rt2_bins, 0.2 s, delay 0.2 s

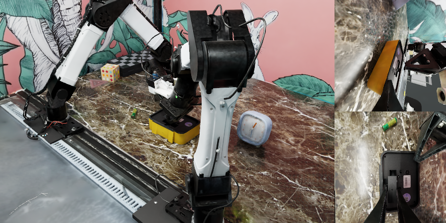R 198 -20 69, 13 42 -90, 99 0 14, 19. L 270 60 49, -43 -79 -43, -32 -31 90, 0. Camera -406 -567 579, 62 59 -51, 69 -73 0

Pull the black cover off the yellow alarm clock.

0 121 107 130 125 130 128 208 127 128 136 127 120 127 255
